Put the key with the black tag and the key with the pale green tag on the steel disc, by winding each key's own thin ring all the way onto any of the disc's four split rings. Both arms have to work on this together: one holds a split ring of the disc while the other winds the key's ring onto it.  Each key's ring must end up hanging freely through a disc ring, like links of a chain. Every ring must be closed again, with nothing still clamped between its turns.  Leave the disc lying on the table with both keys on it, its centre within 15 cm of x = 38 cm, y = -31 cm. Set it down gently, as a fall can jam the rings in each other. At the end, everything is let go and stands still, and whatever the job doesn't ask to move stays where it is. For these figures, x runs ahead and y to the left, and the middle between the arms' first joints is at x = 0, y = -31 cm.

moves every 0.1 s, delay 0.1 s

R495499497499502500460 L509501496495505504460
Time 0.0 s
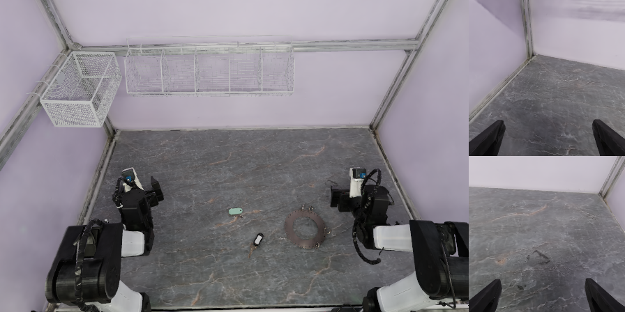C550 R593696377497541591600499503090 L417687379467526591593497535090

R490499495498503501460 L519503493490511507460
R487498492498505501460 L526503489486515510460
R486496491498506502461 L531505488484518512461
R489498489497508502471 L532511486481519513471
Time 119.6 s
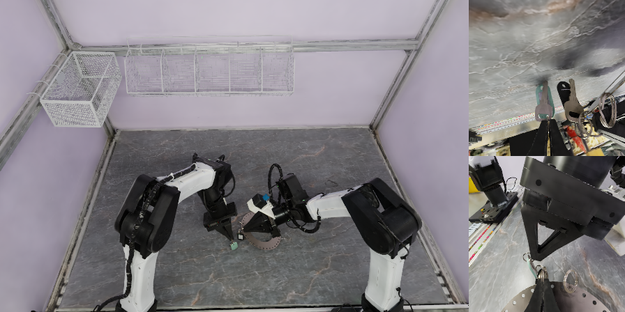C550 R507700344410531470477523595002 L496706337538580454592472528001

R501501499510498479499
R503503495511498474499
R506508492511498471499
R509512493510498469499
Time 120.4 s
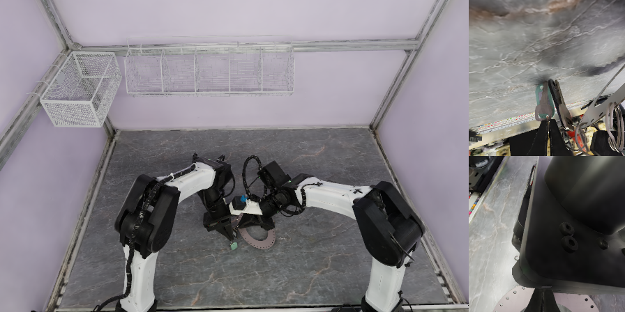C550 R502697345432569476476510597002 L496706336538580454592472528001

R515509496502501488499
R512505498502501492499
R509503499502501494499
R508503499501501495499
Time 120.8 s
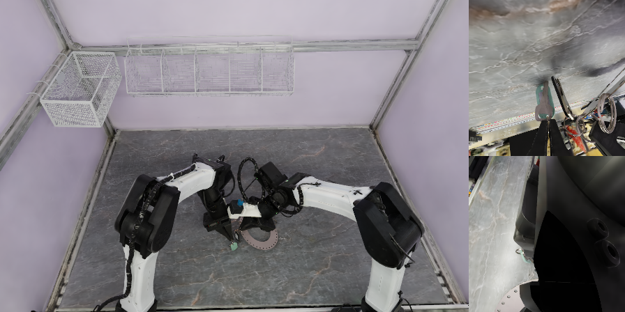C550 R504698344436573478477510597002 L496706336538580454592472528001

R507502498501500496499
R505502498
R503502498
R502502498
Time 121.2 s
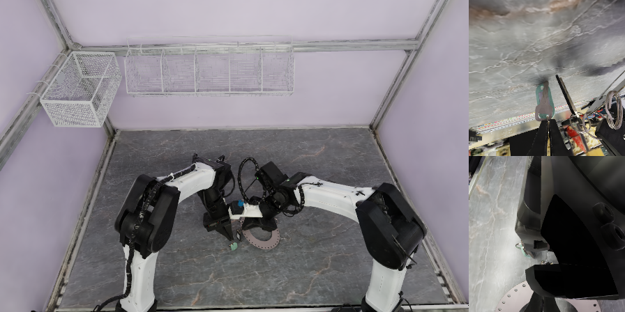C550 R506698344438576479478509597002 L496706336538580454592472528001

R501502498
R501502498
R501502498
R500502498
R500502498
R500502498
R500502499
R501502498
R500502499
R500502499
R500502499
R500502499
R500501499
R501502499
R500501499
R500501499 L501499502500496493500
R501501499 L501498504501492486500
L502497506502488480500
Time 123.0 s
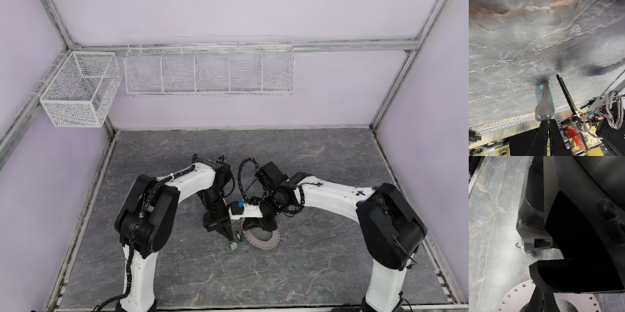C550 R506698343439576478477510597002 L495706335545577454589468533001

R499500502 L504495510504487477500
R498499503 L508494513506487475500
R498499503 L510495514506487475500
R498499503 L511495513505490480500
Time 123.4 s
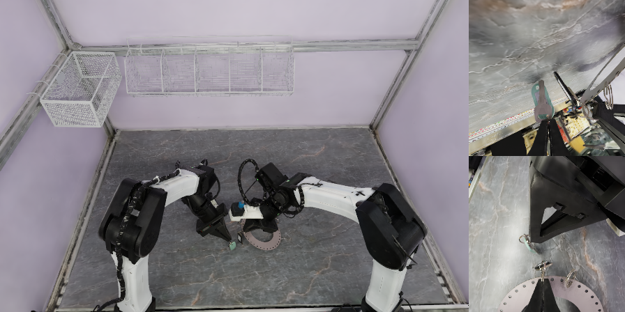C550 R507699343439576477477511597002 L495705336563568462577452543001

R499499503 L513495514505493484500
R499499502 L514495512505496489500
R499499502 L511496509504498493500
R499499502 L509497506503498496500
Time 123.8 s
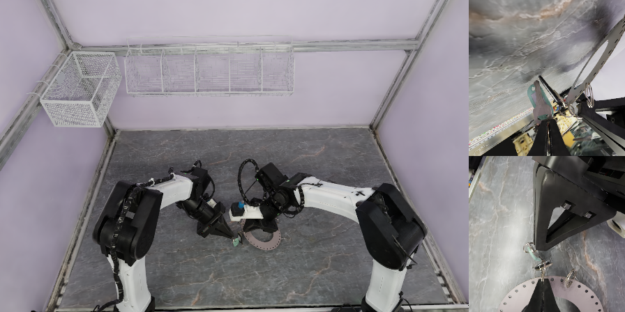C550 R507699343439576478477511597002 L498704339572561467569444546001

R499499502 L509498504503499497500
R499499502 L509498503503499497500
L509499500502500497500
L509499499502500498500
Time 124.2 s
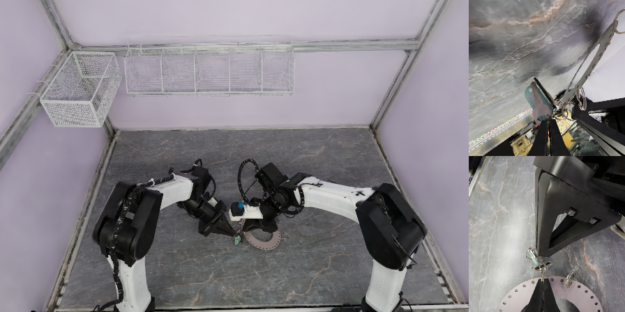C550 R506698343439576478477510597002 L499704340573561469568443546001

L509499499
L509499500
L509499501502500498500
L507500502502500498500
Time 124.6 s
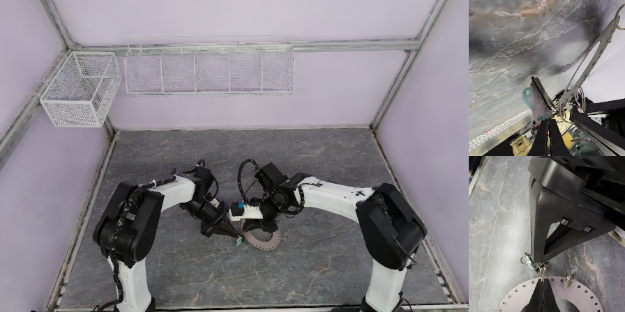C550 R506698343439576478477510597002 L501704339573561469568443546001

L506500502502500498500
L505500502502500498500
L504500502502500498500
L504500501503501497500
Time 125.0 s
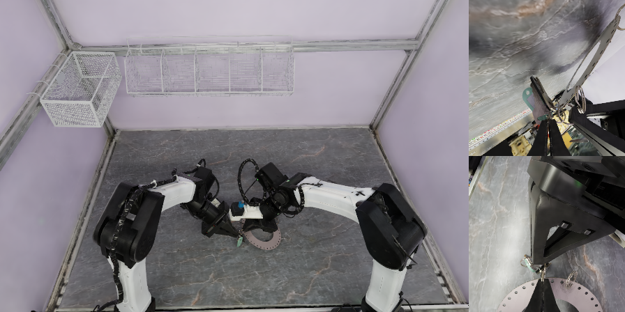C550 R506698343439576478477510597002 L501704339573561469568443547001

L504500501503501497500
L504499501502501498500
L503499501
L502499501
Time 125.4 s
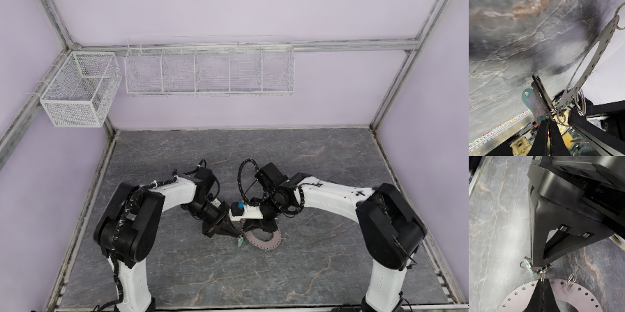C550 R506698343439576478477510597002 L502704339574560469567442546001

L501499502
hold
hold
hold
L499500502
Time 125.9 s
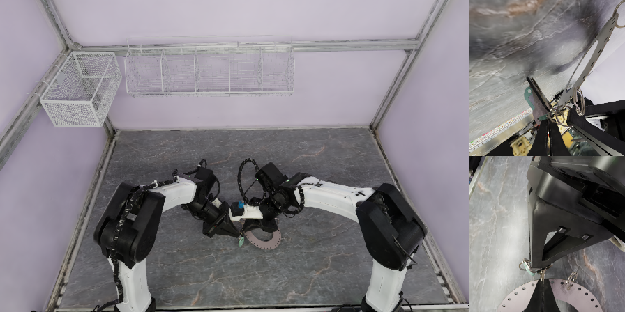C550 R506698344439576478477510597002 L502704339574560469567441546001

L498501503
L497501503
L497501504
L497501505
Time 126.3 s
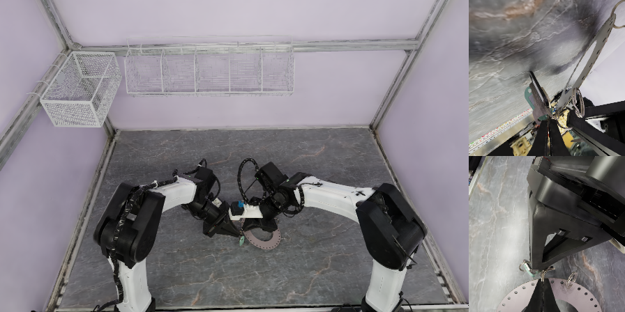C550 R506698344439576478477509597002 L502704340574560470567441545001

L497501506
L496502504
L496504503
L496504502
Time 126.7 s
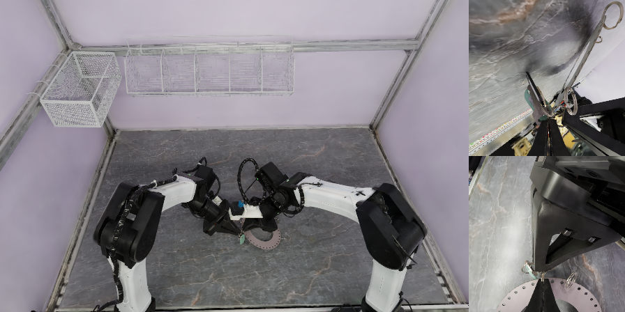C550 R506698344439576478477509597002 L502703341574560471566439544001

L496505501
L496505501
L496505500
L497505500
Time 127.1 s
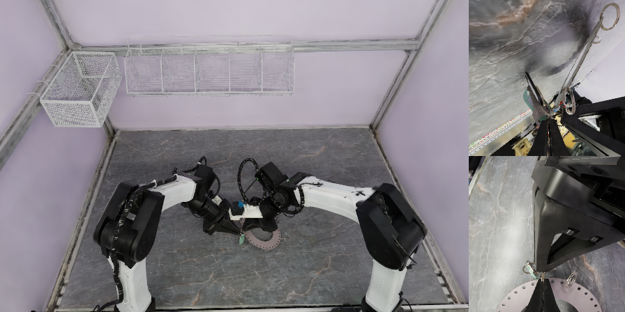C550 R506698344439576478477509597002 L502703341574560470566439544001

L498504499
L499503499
hold
hold
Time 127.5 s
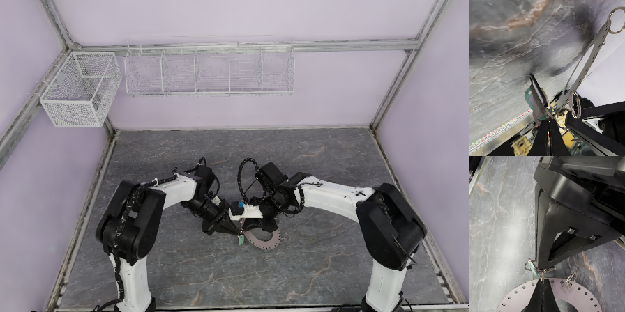C550 R506698344439576478477509597002 L501704341574560469567441545001

hold
L497500499
L493500498
L491499497
L490499496
L493499494
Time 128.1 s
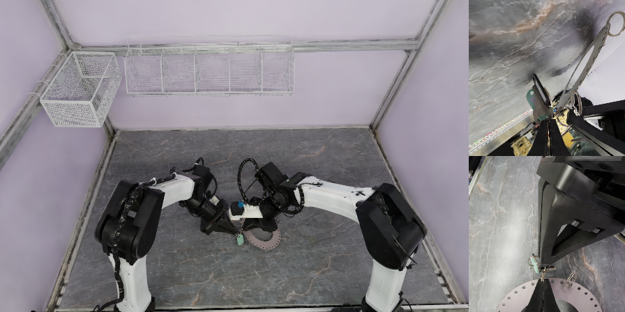C550 R506698344439576478477509597002 L499704342574560470567441545001

R500501499504496505499 L495499494500502503500
R500501500509492510499 L497500494499504505500
R500501499513489515499 L498500495499505508500
R498495501517487518499 L499501498500506510500
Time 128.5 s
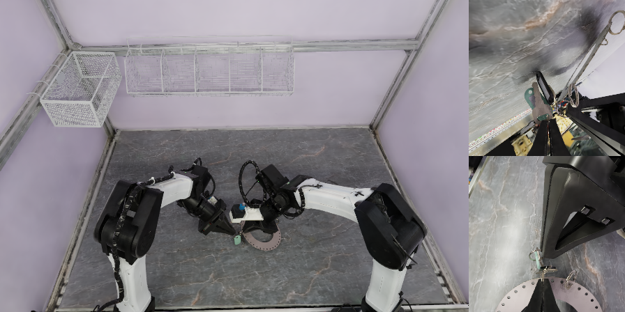C550 R507701342437574477472506596002 L498703342573561468568442545001

R496489504520486521499 L498504496500506511500
R493482506522485523499 L498505493499507512500
R493480507523484525499 L497506493498506513500
R493481506523484525499 L496505494498507513500
